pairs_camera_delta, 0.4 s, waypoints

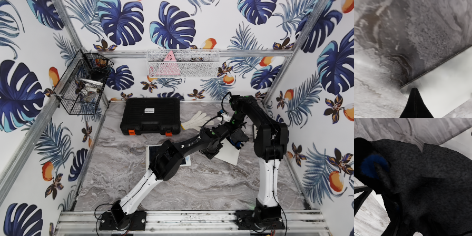R 298 91 972, -14 69 71, 80 -34 50, 36. L 206 201 969, 24 47 85, 75 -64 15, 0. Camera 897, -1 -63 -77

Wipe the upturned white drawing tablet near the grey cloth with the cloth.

R: position x=-2 y=+46 z=+37 rotation rx=-4.0 ry=-0.4 rz=-0.7 grip=-36 | L: position x=-12 y=+24 z=+12 rotation rx=-2.3 ry=-2.6 rz=+2.8
